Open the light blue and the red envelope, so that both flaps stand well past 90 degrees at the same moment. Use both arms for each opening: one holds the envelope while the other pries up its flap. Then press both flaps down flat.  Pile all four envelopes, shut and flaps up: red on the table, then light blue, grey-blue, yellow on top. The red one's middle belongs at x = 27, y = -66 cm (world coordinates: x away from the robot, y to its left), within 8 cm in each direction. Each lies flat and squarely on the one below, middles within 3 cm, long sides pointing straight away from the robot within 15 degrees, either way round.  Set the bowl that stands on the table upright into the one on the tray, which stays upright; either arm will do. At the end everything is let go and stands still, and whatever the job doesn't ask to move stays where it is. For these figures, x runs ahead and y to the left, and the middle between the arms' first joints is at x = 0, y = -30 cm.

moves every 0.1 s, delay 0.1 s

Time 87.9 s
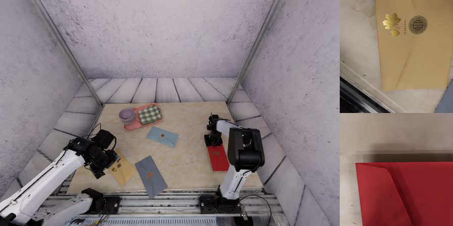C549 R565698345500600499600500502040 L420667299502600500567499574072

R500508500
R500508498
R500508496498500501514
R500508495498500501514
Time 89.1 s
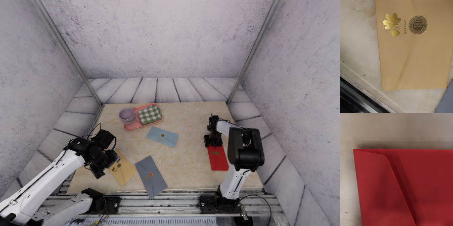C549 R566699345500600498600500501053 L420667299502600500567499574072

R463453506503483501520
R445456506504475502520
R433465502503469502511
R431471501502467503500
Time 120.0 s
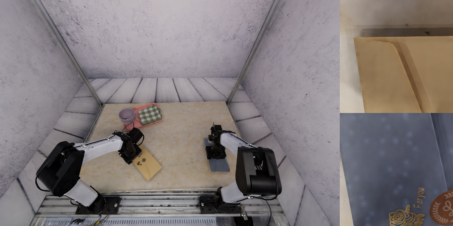C549 R563695323498600496600502501049 L442693320503600499572498569043

R503494508504499499500
R503493508504499499500
R503492507504499499500
R503492507504500499500
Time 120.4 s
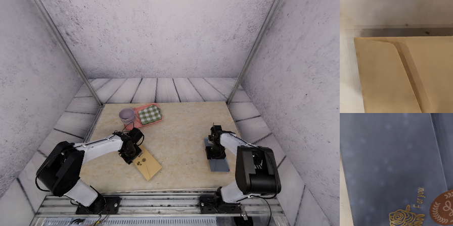C549 R563696324498600496600502501049 L442693320503600499572498569043

R502492506504500499500
R502493506504500499500
R501493506503500499500
R501494505
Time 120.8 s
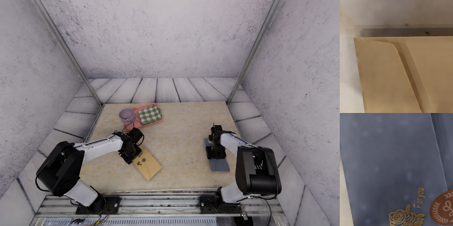C549 R564695324499600497600501501049 L442693320503600499572498569043

R500496504
R500497503
R500497502
hold
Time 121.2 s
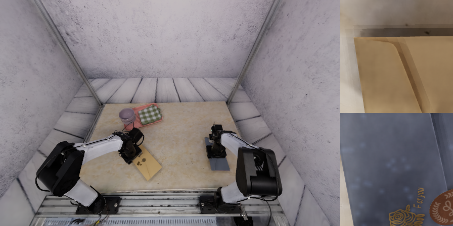C549 R564694325499600499600501501049 L442693320503600499572498569043

hold
hold
R499501498
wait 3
R500503499 L500503500
R500506499 L500506500
R500509499 L499509500
R500511499 L499511499
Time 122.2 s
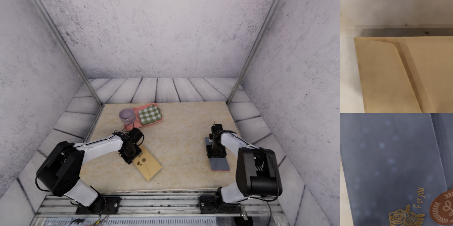C549 R564694325499600500600501501048 L442693320503600500572498569043

R500511499 L498511498
R499511497 L498511496
R499511496498500500514 L497510495498500502514
R500511495498500500514 L496510494498500502514
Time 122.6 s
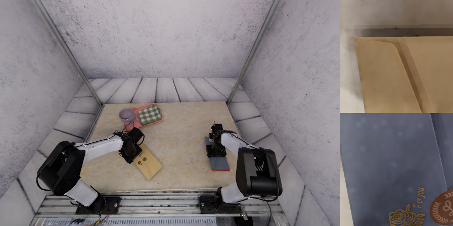C549 R564694327499600501600501501051 L443694322504600501572496569045

R500511494498500500509 L496509494498500502510
R500511494 L496509494
R500508496 L496507495
R500505499 L497505497
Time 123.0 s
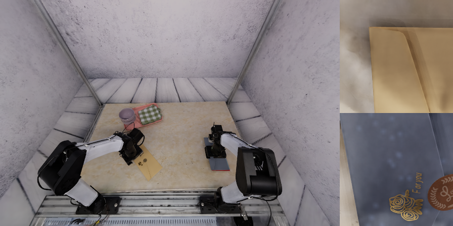C549 R564696325499600500600501501061 L442695320503600500573498569057

R500492500 L499493499
R500481500 L500483500
R490468497500498501500 L495468501501502500500
R480455497501496501500 L492454504502504500500
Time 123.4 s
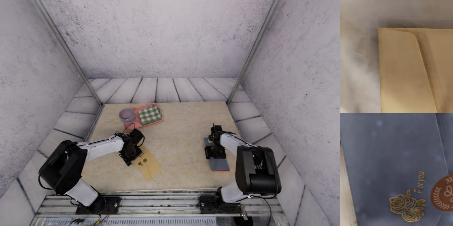C549 R564696325499600498600501502061 L442695320502600499573500569057

R459458493502491502511 L475447510506512500495
R442468486501488502511 L457449512508520502495
R432479479499487503506 L442455512508526506491
R431482479498489503500 L439459511508532508491
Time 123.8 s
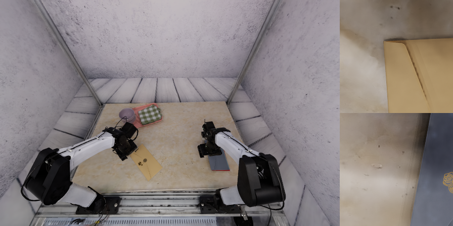C549 R550686324499600501599501516072 L434682324503600505577495563051

R431480483500491503500 L440459513509536509491
R430480486501491504500 L441458515510538509491
R430484484500491504500 L445459515510537509491
R431486483499491503500 L449460515509537509492
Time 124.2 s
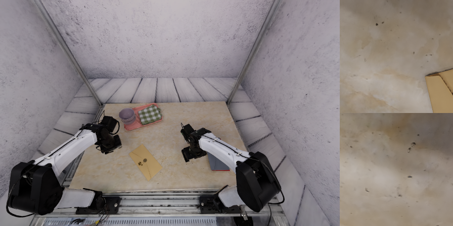C549 R527682320497600502594502534072 L413672329498599512591496542038

R431486483500491503500 L461466513508532508500
R430485484500490503500 L470470511507528507500
R430485484500490503500 L485478507505521504500
R431485484500489502500 L494483505504515502500
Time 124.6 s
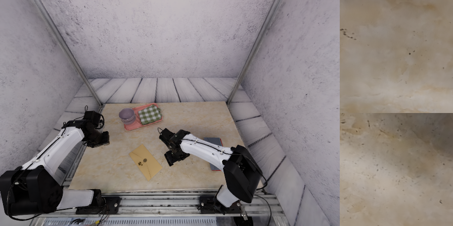C549 R503679316495600503587503549072 L399665333495598518598501518032

R431486483500488502500 L500487504504510501500
R432486483500488501500 L501488504504506500500
R435487483500488501500 L501488505505504499500
R439487483500488501500 L501488505505503499500
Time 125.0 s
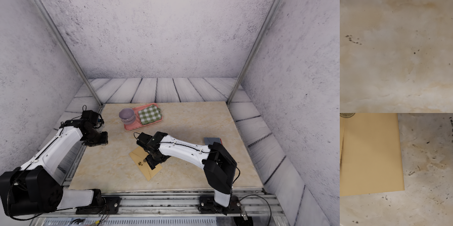C549 R478676312491600504578505562072 L398665333495598518599503510032

R452489485500490500500 L501488504504502499500
R463490487500492499500 L501490504504501499500
R483493492499495498500 L501494502
R496495495499497497500
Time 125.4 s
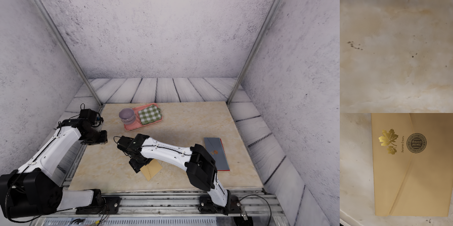C549 R459673309488599504571506570072 L398662334495597522600503508032

R504496497499498497500
R502496498
R500496500
R499496500
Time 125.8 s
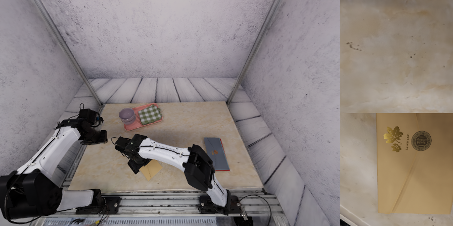C549 R460673308490599503570505571072 L398661334496597523600502508032

R499497500
hold
hold
hold
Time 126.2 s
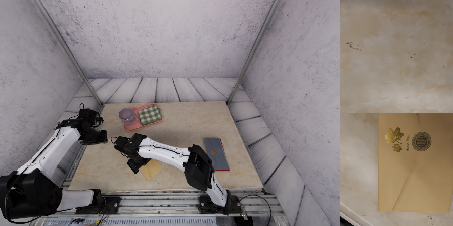C549 R459672308490599503570505572072 L398661334496597523600502508032

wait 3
R497514501500501499500
R495529502499502497500
R495529502499502497500
R494536503498503496500
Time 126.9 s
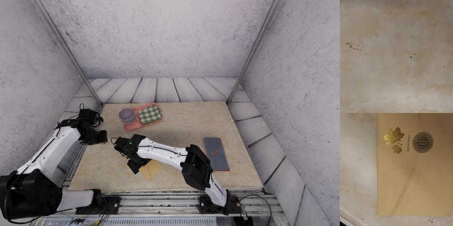C549 R459676308493600502569504572072 L398661334496597523600502508032

R494538503498504496500
R493540503498504496500
R493538503499504497500
R493529503500504499500
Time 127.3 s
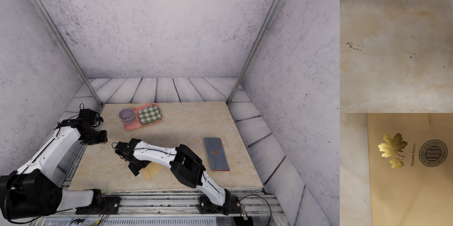C549 R458689309500600499570501571072 L398662334496597523600502508032

R493518503500504501500
R494514503501503502500
R496514502500503502500
R497515501
